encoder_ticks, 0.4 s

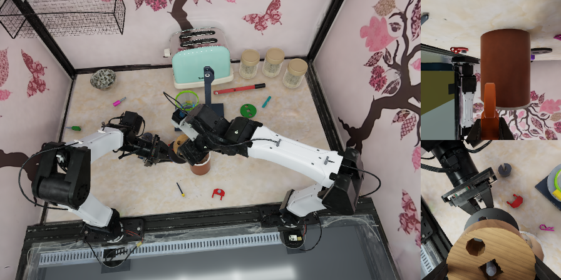R joints 58 82 73 -42 -5 12, 202 23 224, 27 57 -78, 75 -63 -20, 74. L joints -14 96 50 -38 66 -96, 219 82 112, -22 -88 -42, 97 -24 0, 14. Camera -133 -28 915, 45 -3 -89, -8 -100 -1
2706,2986,2878,1567,1986,2188,74,1884,3143,2612,1611,2799,960,14

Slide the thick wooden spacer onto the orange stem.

2711,2999,2854,1606,1991,2193,33,1884,3143,2612,1611,2799,960,0
